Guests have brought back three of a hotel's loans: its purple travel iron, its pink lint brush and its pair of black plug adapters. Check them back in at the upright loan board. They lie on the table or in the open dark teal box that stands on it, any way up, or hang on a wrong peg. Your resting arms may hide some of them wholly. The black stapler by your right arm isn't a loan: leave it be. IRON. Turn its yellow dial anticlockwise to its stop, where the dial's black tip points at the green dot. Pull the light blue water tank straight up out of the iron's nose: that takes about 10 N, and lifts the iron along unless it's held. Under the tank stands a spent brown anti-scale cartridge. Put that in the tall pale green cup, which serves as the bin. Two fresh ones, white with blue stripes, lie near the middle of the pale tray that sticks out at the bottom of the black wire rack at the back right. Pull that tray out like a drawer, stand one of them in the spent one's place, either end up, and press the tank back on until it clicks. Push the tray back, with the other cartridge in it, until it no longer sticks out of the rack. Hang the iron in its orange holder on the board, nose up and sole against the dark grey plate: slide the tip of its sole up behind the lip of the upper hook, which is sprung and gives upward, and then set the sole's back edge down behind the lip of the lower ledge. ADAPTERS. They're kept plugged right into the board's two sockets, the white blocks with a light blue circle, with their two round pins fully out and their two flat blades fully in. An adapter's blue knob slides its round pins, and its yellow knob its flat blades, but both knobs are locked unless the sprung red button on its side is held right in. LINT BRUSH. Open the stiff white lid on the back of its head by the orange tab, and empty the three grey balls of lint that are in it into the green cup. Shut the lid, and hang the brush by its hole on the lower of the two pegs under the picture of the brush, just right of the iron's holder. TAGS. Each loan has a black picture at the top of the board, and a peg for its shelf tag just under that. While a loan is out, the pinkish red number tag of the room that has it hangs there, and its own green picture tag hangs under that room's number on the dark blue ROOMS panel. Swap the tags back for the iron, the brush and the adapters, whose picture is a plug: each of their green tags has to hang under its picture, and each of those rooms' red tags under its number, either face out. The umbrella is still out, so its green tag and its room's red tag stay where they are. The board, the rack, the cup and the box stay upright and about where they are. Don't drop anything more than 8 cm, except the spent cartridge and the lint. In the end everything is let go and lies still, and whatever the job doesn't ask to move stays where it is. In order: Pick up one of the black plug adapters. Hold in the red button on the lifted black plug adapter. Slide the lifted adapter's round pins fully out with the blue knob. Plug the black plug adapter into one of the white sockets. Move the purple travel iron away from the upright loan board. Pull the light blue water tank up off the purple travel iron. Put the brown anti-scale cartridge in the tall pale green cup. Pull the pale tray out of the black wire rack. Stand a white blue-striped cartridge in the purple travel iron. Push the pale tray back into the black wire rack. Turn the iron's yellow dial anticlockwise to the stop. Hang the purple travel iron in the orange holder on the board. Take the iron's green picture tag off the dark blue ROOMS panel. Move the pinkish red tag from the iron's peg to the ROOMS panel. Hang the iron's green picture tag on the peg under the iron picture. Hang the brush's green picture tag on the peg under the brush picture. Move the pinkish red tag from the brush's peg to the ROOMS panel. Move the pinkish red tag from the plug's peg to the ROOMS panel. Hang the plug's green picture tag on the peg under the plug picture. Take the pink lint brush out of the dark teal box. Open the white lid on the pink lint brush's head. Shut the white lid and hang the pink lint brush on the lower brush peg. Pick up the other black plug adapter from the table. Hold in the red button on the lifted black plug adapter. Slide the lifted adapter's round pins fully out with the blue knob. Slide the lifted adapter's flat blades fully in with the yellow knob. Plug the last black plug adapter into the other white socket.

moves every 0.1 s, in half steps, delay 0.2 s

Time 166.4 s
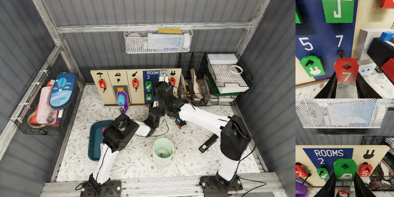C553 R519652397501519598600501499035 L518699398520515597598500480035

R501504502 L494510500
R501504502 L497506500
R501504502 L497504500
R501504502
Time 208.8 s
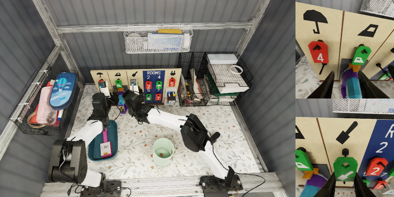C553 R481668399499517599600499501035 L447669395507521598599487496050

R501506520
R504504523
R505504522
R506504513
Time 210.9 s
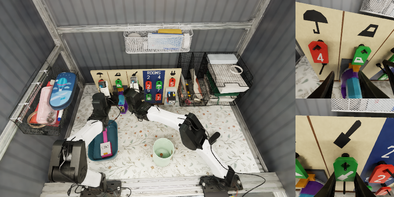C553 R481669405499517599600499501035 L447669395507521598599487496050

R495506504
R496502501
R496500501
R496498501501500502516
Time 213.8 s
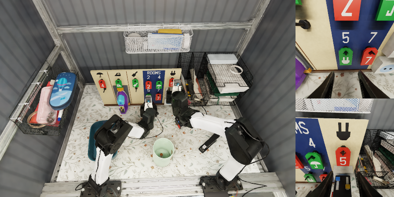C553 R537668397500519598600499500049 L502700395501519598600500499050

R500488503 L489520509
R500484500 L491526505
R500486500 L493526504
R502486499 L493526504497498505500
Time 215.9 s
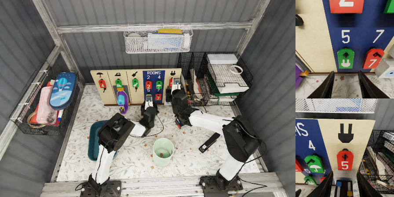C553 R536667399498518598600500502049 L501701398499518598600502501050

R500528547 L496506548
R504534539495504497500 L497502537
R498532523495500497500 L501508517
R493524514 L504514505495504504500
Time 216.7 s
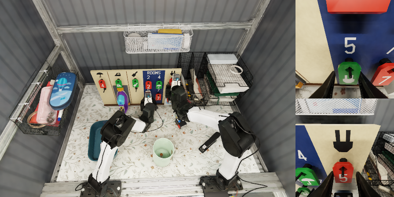C553 R537667405500516599600501500041 L500701407497515599600501503042

R495522507 L503512500
R498514504 L502508499
R500504503499500498460 L500504500498500501460
R498500501500500500460 L500502500500500500460
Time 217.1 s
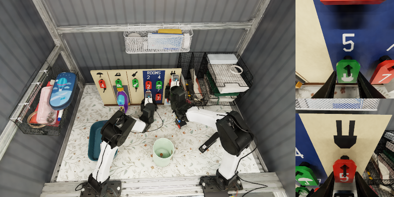C553 R536670406500518598600500500041 L500703406498517599600502501042

R500500500500500500466 L498500501500500500466
R500502500499500498466 L498500501500500500466
R500502500499500498466 L498500501500500500466
R500504500
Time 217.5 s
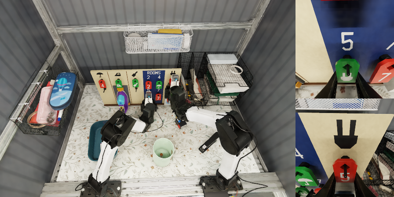C553 R536669406500518598600500500035 L500703406499517599600502501035

R502504499 L497500500
R503500495 L496494495
R502494490497502500490 L497488490500496500490
R504490471 L495486470
R503484451 L494484450
R505482425498494504490 L492478426497496503490
R505482407498486507490 L494476410492494506490
R544490416493472514490 L507436428491494508490
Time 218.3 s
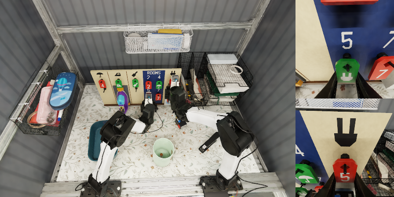C553 R536669403500519598600499500035 L500702402500517598600503500035

R579496433491460521490 L521390453492494506490
R619500449490462522490 L535342473499492498490
R630502455490466522490 L543318482503492495490
R593504461491472518490 L567340477503492495490
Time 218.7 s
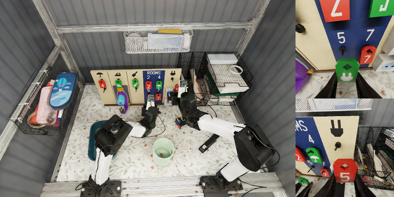C553 R550668392488521597599506511035 L504692394498522597600509500035

R558508466493478514490 L586374469500492497490
R518512474494484508490 L612428462499494498490
R499514480494490505490 L629468461497496500490
R493510482495494504490 L607510487495498504490
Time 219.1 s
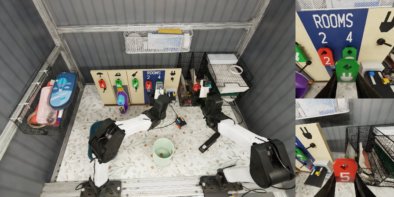C553 R567667390481522596598513516035 L520664393499516599600502500035

R496508483 L578524515494498505490
R497506484 L531516534
R497504484 L500498547500492497490
R497504484 L488488532502494496490
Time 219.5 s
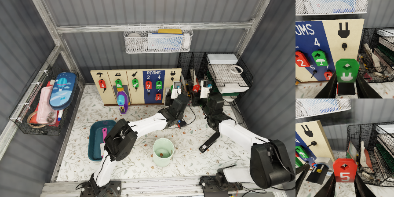C553 R567667390479523595597514518035 L538668393502518598600504497035

R497504484 L490490516502496496490
R498504488 L500494500
R499502493 L506494495
R500504497 L506494495
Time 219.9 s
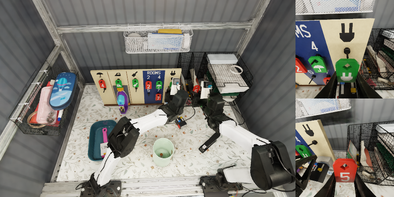C553 R567667388479523595597515518035 L535667398498518598600504501035

L506494495
L505494496
L505494496
L503496495
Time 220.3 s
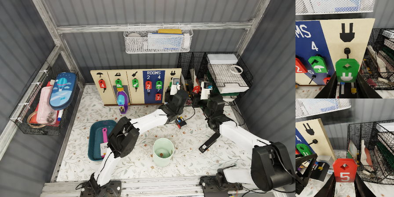C553 R567668388478524595597515518035 L535667398498518598600503501035

L502498496
L502498496
L502498496
hold
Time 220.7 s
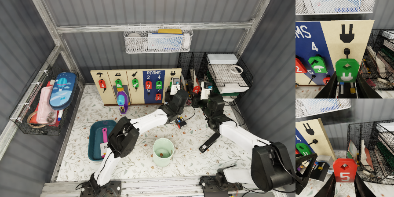C553 R567668388478524595597515518035 L536666398499517598600503501035

hold
hold
hold
hold
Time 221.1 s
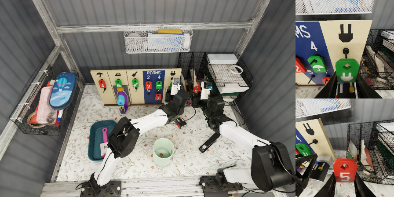C553 R567668388478523595597515518035 L536666397499517598600502501035

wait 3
L497500505
L496500511
L496500517
L494502521
L499502517
L499506517
L500510516
L500510513
L500512513
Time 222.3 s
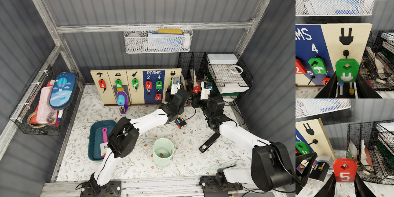C553 R567668388478523595597515518035 L536665398499517599600501501035

L500512513
L499510511
L498506507
hold
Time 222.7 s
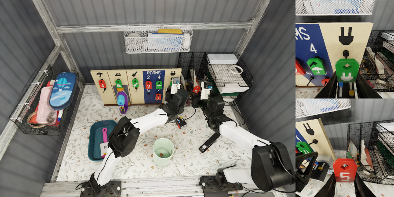C553 R567668388478523595597515518035 L536666399499517599600502501035

hold
hold
hold
L501498504
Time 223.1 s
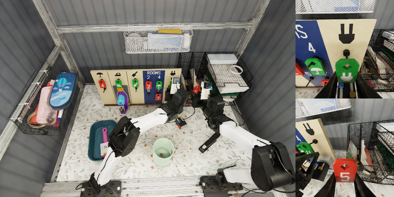C553 R567668388478523595597515518035 L536667400499518598600502500035

L502500509
L500504516
L500510521
L497512521
L497510521
L498506513
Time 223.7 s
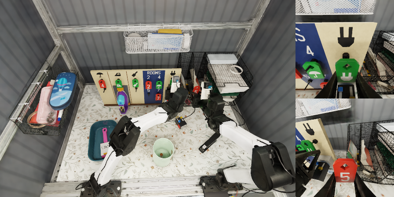C553 R567668388478523595597515518035 L536667403499517599600502501035

L500504506
L500504500
L500506500
L500506500
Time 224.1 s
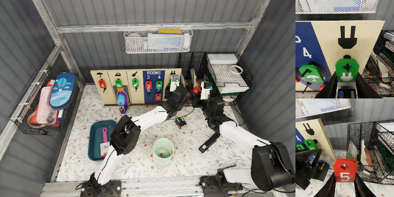C553 R567668388478523595597515518035 L536667404499517598600502500035

L500506500
L500506500
L500506500
L500504500
L500504500
L500504500
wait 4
R500500500 L500502506
L500504513
L502506514
L500504516
L499498508
L501498504
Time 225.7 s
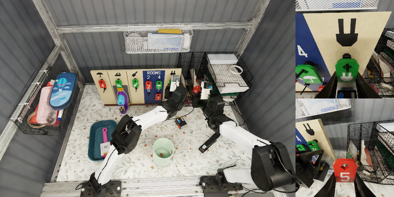C553 R567668388478523595597515518035 L536669406499518598600503501035

L500498503
L500498503
L500498503502500499516
L500498503502500499516
L500498503502500499515
L500496503
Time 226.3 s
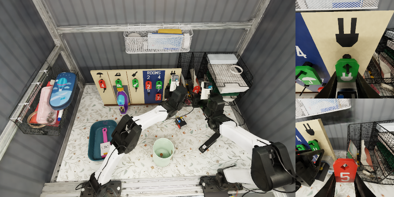C553 R567668388478523595597515518035 L536669406499518598600503500049

L501494502
L500492500
L500492500
L500492500502498496500
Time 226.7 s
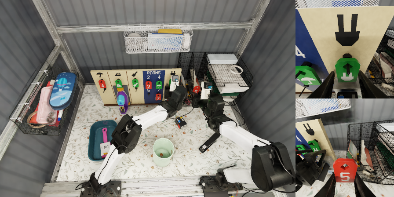C553 R567668388478523595597515518035 L536669406499518598600503500049

L499492483
L497492466
R503500500500502500490 L483502431492496496500
R504500502 L467504399483496496500
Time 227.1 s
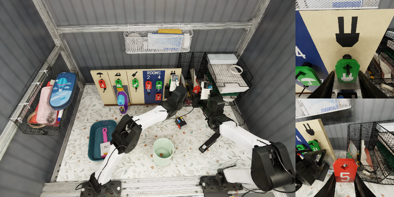C553 R567668388478523595597515518035 L536670406499518598600502501049

R499508493499510498490 L428500391471494491500
R491514484496516498490 L392500398461492486500
R461528460492522496490 L360514412454490486500
R438536440488528495490 L348538420447488490500
